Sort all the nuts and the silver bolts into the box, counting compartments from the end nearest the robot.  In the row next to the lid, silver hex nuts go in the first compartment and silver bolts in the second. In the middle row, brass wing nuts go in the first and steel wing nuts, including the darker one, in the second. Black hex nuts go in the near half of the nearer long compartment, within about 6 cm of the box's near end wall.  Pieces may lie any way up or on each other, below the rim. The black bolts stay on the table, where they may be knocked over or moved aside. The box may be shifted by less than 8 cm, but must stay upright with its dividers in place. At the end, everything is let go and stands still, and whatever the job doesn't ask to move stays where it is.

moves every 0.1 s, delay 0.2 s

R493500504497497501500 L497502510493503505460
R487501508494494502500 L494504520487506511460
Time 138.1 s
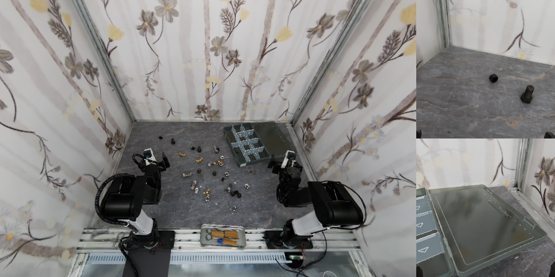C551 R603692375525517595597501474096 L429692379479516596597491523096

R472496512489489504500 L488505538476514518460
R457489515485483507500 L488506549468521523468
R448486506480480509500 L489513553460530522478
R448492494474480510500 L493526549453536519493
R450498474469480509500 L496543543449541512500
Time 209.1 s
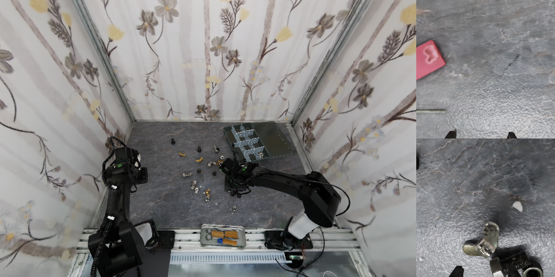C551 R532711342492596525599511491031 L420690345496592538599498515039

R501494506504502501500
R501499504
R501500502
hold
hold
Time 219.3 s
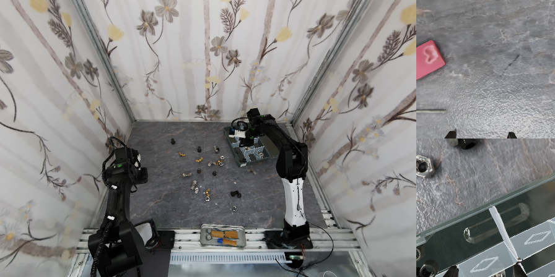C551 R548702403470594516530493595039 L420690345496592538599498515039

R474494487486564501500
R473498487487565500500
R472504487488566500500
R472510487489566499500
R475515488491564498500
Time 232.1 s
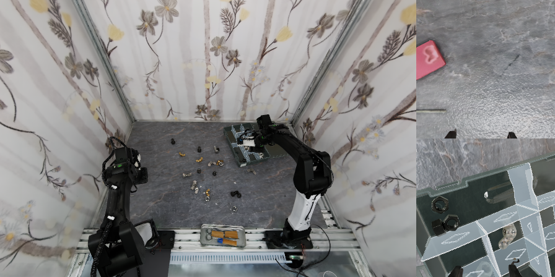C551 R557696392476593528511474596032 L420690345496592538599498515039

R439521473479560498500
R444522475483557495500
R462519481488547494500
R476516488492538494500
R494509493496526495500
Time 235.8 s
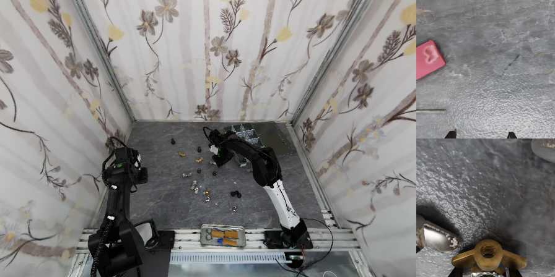C551 R523722380500600499583501556032 L420690345496592538599498515039

R501501499500500500468
R502501499500500499477
R502501499500500499477
R502501499500500499477
R501487499502500501490
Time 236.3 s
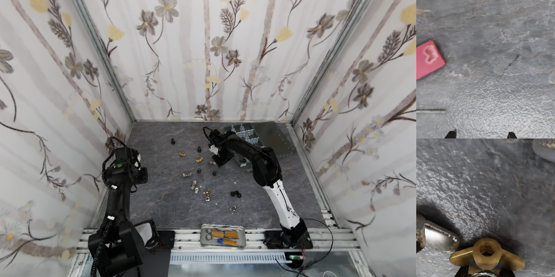C551 R523722380500600499583501556024 L420690345496592538599498515039

R500472499505500503490
R510453501508508505490
R518434506511516508490
R531427514512530510490
R543429521512542510490
R554450521507551509490
R557469519503555507490
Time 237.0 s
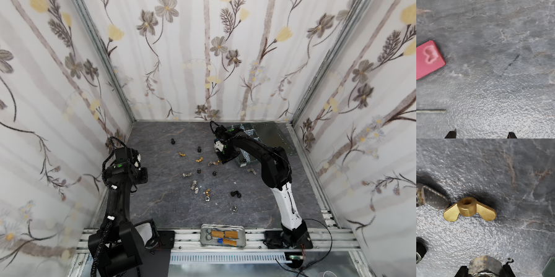C551 R530710379496600505591502542024 L420690345496592538599498515039

R557483517500557506490
R555487517501558506490
R555486516502559506490
R556484517503559506490
R555482520505559506490
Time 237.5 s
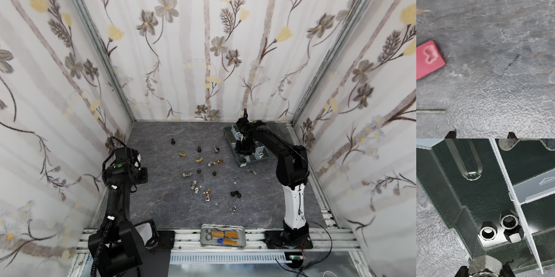C551 R554705385497600506597505476024 L420690345496592538599498515039

R556483521506559506490
R552484519506556506490
R549485517506553505490
R536485515506542504490
R526486513506533503490
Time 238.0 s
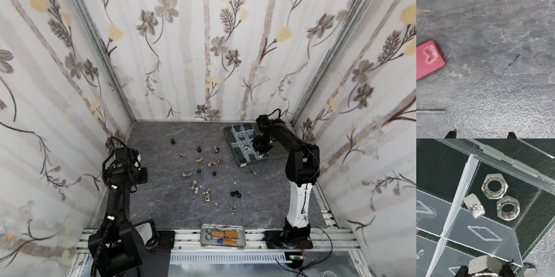C551 R577706389498600507557507418024 L420690345496592538599498515039

R513486511506521502490
R505486510506512502490
R502486509505507501490
R502486508505504501490
R502486508505503500490
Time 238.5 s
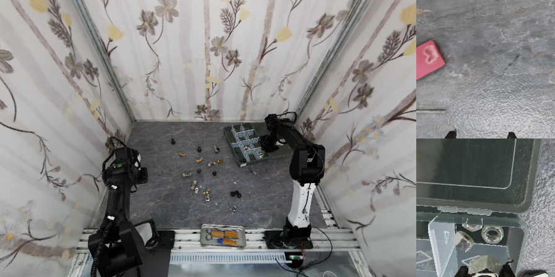C551 R585706390498600508528508404024 L420690345496592538599498515039

R502486508505503500490
R502486508505503500490
R502489506504502500490
R502491503503501499490
R501493502
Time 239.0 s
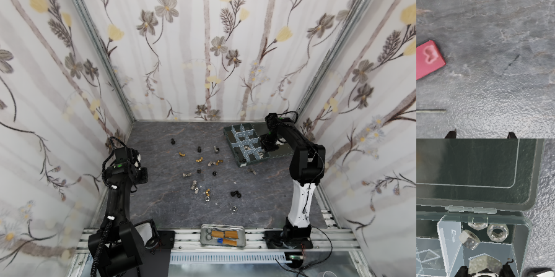C551 R585704392498599510525511404024 L420690345496592538599498515039

R501494501
R501495501
R501497501
hold
hold
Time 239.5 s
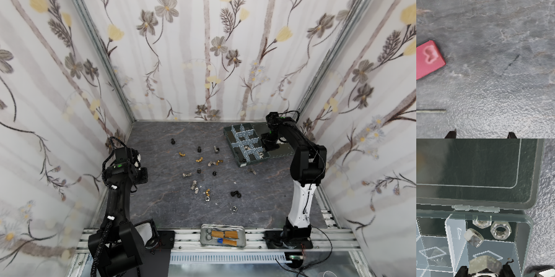C551 R585702392498599512525513404024 L420690345496592538599498515039

hold
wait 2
R499513499496499500490
R498524499493499499490
R498536498491499499490
R499549497487500499490
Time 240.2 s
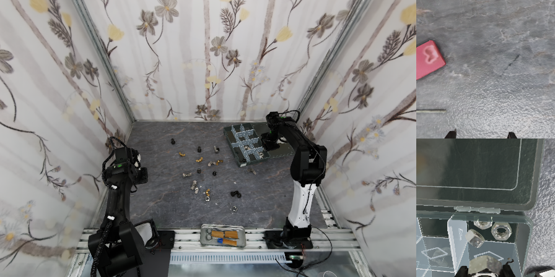C551 R585702393499599513525513404024 L420690345496592538599498515039

R500551495486500499490
R500546495488500499490
R499531495491499500490
R500519496494499500490
R499515496495500500514
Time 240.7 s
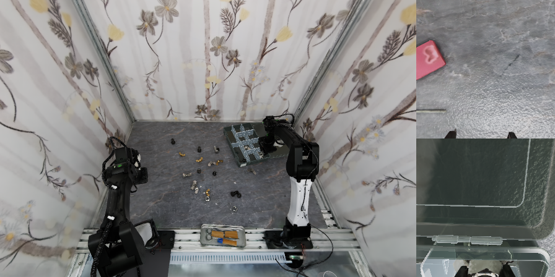C551 R586713393500600504525504403024 L420690345496592538599498515039

R499516495495500500508
R499517493494500500507
R499516493494499500500
R499515494495499500500
R500511496496500500500
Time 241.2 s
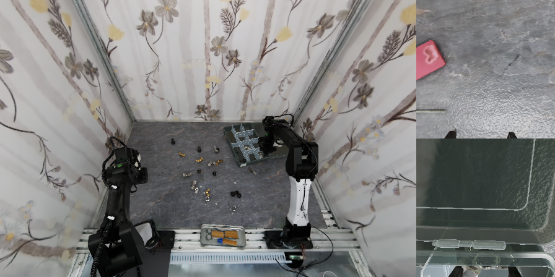C551 R586714393500600504525504403032 L420690345496592538599498515039

R500505498
R499501498
hold
hold
hold
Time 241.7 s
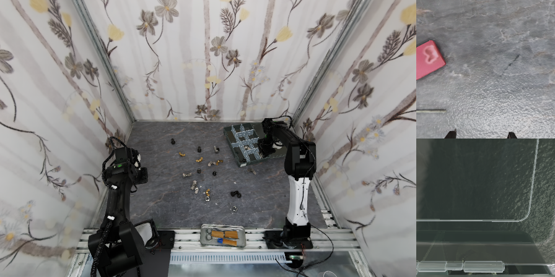C551 R586717393500600500525500403032 L420690345496592538599498515039

R500485499503500501500
R500471500507500501500
R499454500511499501494
R498438499515498501494
R491441498515486500500
R484454496512475499500
R474477493507461496500
R467492491503451494500
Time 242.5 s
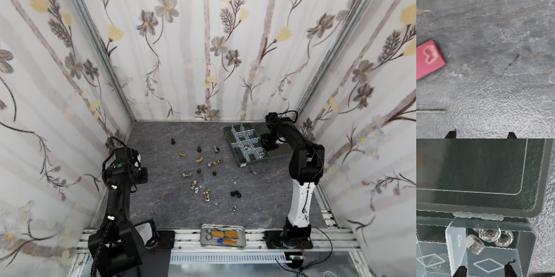C551 R585703393499599512529512405026 L420690345496592538599498515039

R464496491503445492500
R465493494505443492500
R466492494506442493500
R467490496507442493500
R467488497508441493500
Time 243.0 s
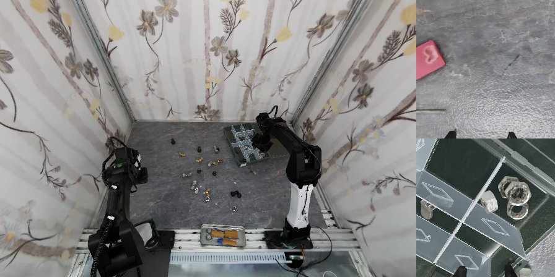C551 R571702390498599511582508444026 L420690345496592538599498515039

R466487497509441493500
R465488497510440493500
R465488497510440493500
R466487498510441493500
R466487499511441494500
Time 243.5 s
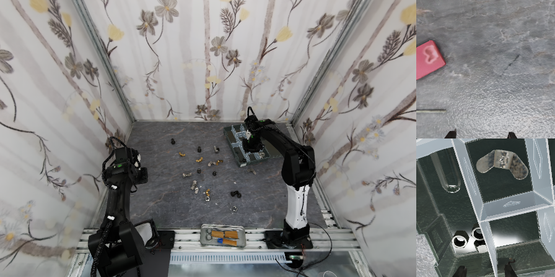C551 R559703388496599512600503506026 L420690345496592538599498515039

R465488499511441494500
R464489500511441494500
R463492499511441493500
R463494500511441493500
R462496501511441493500
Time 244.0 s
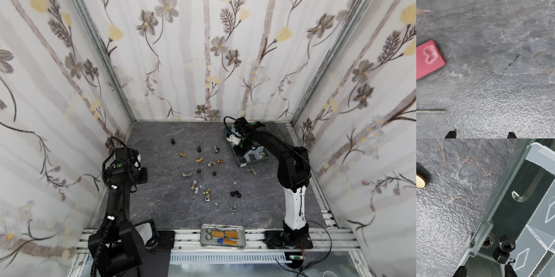C551 R546702386495599514571494570026 L420690345496592538599498515039

R462499502510441493500
R461505502510441493500
R461510501509441492500
R464512500508444492500
R464510500508447493500
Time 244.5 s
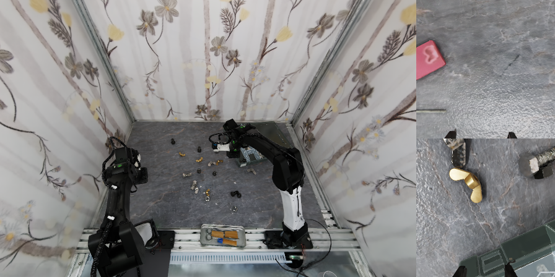C551 R532703384492598517506483598026 L420690345496592538599498515039

R472507501507457495500
R478505502506466496500
R486502503505479498500
R490500504504488500500
R493500503503493501500
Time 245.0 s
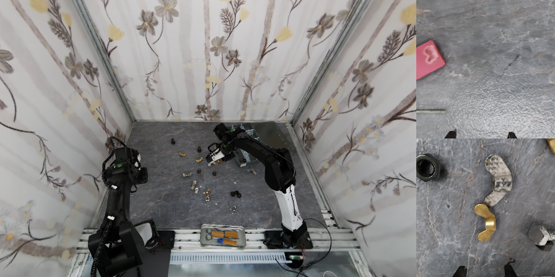C551 R521707383491598517451480585026 L420690345496592538599498515039

R494500503502496501500
R494500502502497501500
R495500502
R495500502
R496500501
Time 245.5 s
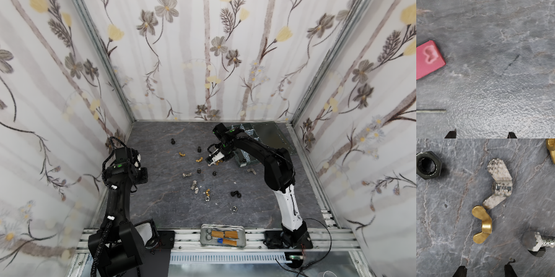C551 R521707384490598518447479582026 L420690345496592538599498515039

R498500500
hold
hold
hold
hold
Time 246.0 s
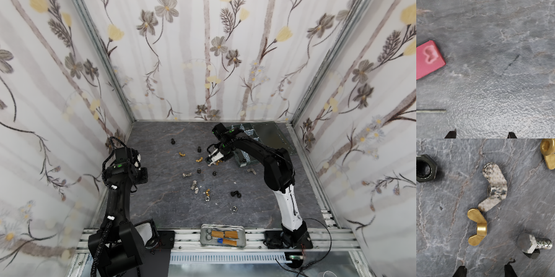C551 R520707384489597519446478581026 L420690345496592538599498515039

R498514501498500499500
R496527503496500498500
R495536504494500497500
R495537503494500497500
R496527502496500498500
R496518502497500499500
R496507502
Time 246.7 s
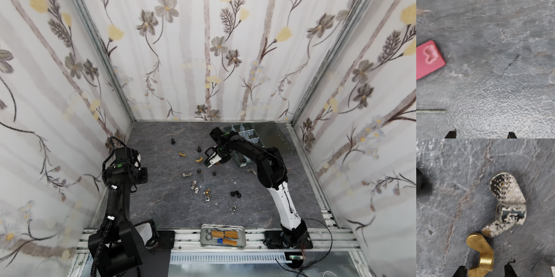C551 R519719385493599513445485582026 L420690345496592538599498515039

R497501501
hold
R499500498
R499500498
R499500498
R500500498
R500500497
R500500497
R500500498
R500500498
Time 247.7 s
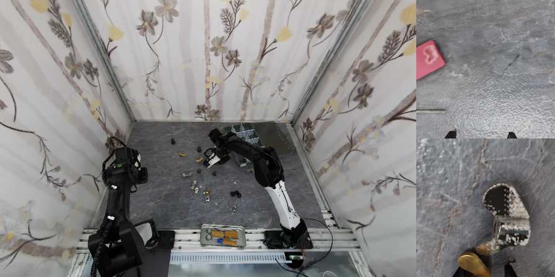C551 R518722387493599512445486582026 L420690345496592538599498515039

hold
hold
hold
R501500500500501500474
R501500500500501500474
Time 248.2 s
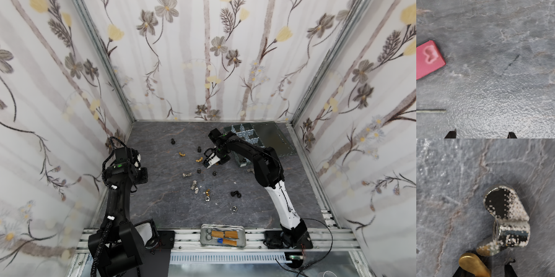C551 R518722386493599512445486582026 L420690345496592538599498515039

R501500500500501500485
R501501500500500500485
R501501500500500500485
R501486499502500501490
R501471499504500503490
R514454500506502503490
R526436501507504504490
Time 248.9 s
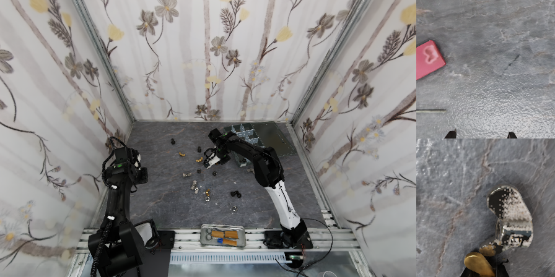C551 R518722386493599512445487582016 L420690345496592538599498515039

R549428506506509503490
R569430510504512501490
R588454509497516497490
R595477504491517494490
R590494498486515493490
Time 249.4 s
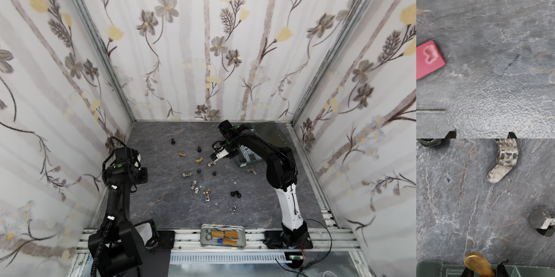C551 R531704387492598516453482586016 L420690345496592538599498515039

R583499495485514493490
R562499495488510495490
R545500496490507496490
R525502495493502497490
R512501495496499498490
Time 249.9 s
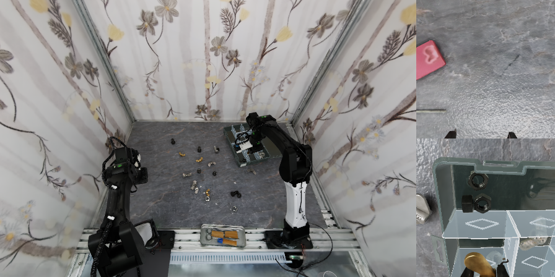C551 R565701389500600503475497597016 L420690345496592538599498515039

R506498496498498499490
R505498497
R504498498
R504498498
R503498498
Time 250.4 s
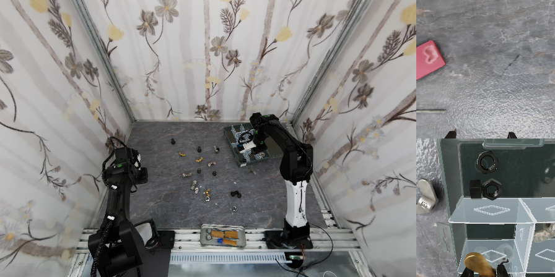C551 R568702388501600499476501597016 L420690345496592538599498515039

R502498499
R502498500
R502498500
R502498501
R502498501
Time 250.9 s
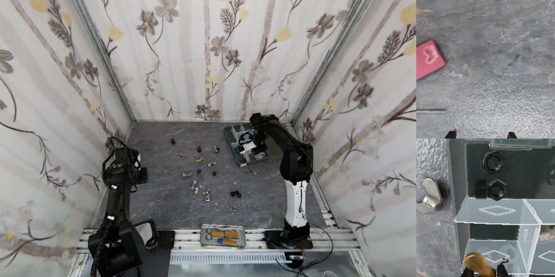C551 R568702387501600498475502597016 L420690345496592538599498515039

R501498501
R501498501
R502498501
R501498501
R501498501
R501498501
R500498501
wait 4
R500512499497500499490
R500524498493500498490
R500537498490500498490
R500549498488500497490
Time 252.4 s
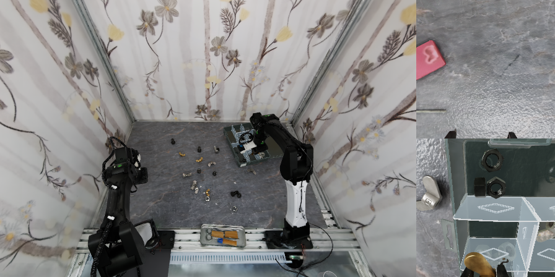C551 R569702388502600498475502597016 L420690345496592538599498515039

R500548496488500497490
R500539497491500498490
R499523499495500499490
R498513500
R498509501498500500514
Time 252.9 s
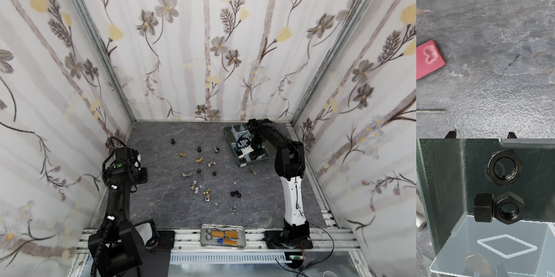C551 R569715386504599486475515596016 L420690345496592538599498515039

R499510500498500500508
R499511498497500500506
R499513496496500499500
R499512497497500499500
R499508497
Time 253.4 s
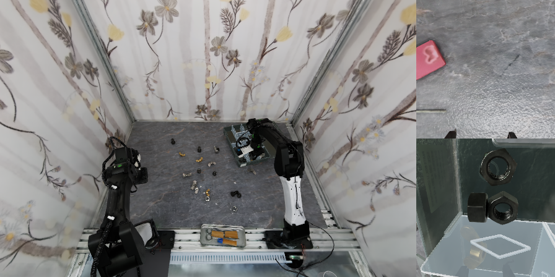C551 R569715387504599487475514596024 L420690345496592538599498515039

R499503499
hold
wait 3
R500487499503500501500
R500473499506500501500
R499455500511501502519
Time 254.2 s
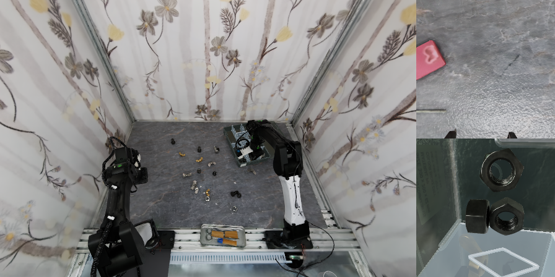C551 R569718387505599484475516596024 L420690345496592538599498515039

R498436503516501503519
R488437505520510503510
R479449503519519502500
R464471504518531503500
R453486508519541505500
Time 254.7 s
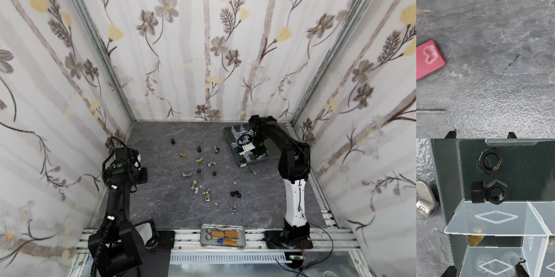C551 R568705387503600497480503598042 L420690345496592538599498515039

R449490512520548509500
R450486516523552512500
R451481520524555516500
R450479522525556519500
R449481523524556523500
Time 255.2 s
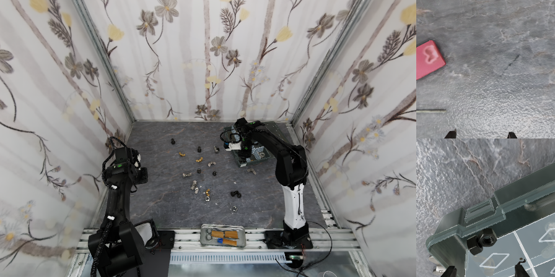C551 R550705387504599513533486594042 L420690345496592538599498515039

R449484522522555525500
R449486522521554528500
R448488524520554530500
R451493523517550530500
R453498522515547530500
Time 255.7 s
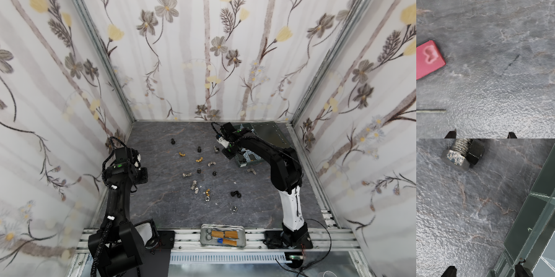C551 R533706389499595530580482557042 L420690345496592538599498515039

R463503520511537525500
R472504518509530520500
R482498516508519514500
R488493515508512510500
R490490514508506507500
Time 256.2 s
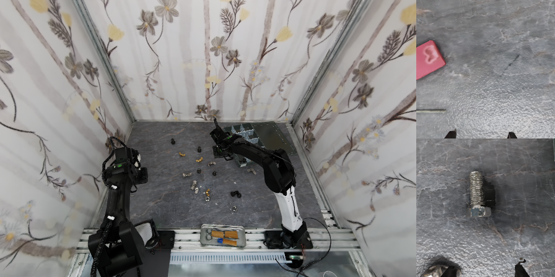C551 R520710392494591542599501510042 L420690345496592538599498515039

R491490512507504505500
R491491510506502504500
R492491510506501504500
R492492509506500503500
R494493507504500502500
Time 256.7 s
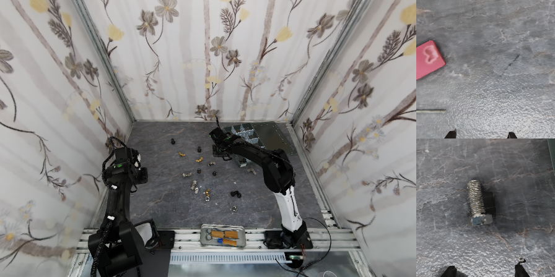C551 R519709394493589545600505505042 L420690345496592538599498515039

R496495504503500501500
R498497502
R499497501
hold
hold
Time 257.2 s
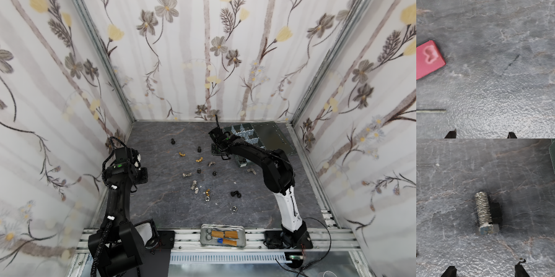C551 R518708396492587548600506505042 L420690345496592538599498515039

hold
R500502500500497498500
R500504501500493496500
R500507502500490494500
R500510503499488492500
R500516505499486491495
R500520507499485490495
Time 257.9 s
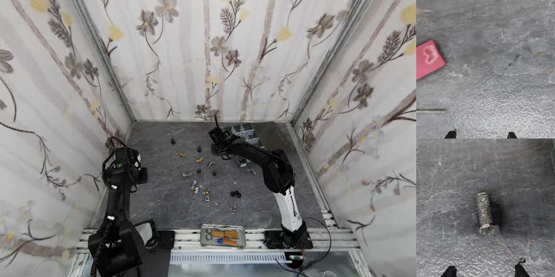C551 R518708396492587548599503510042 L420690345496592538599498515039

R500524510498489491500
R499526515498492494500
R499524516498496496500
R501522513498498497500
R503513510
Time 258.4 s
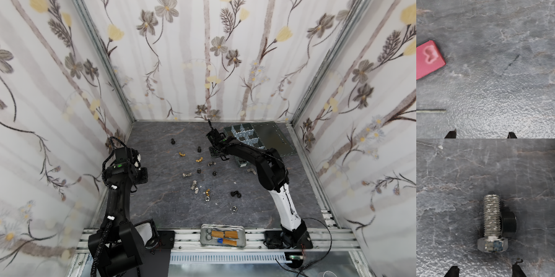C551 R516717398495589545597494523038 L420690345496592538599498515039

R505506508
R505501507
R505500506
R505500506
R505501506
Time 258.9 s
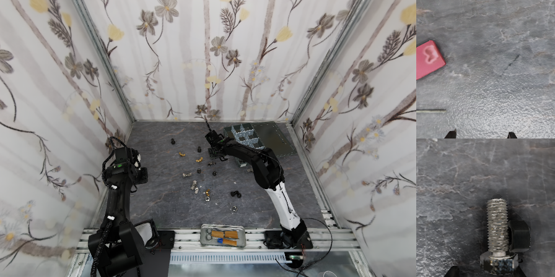C551 R516721400496590544597493524038 L420690345496592538599498515039

R504501505
R503502502
R501503499
R499502497
R499502497
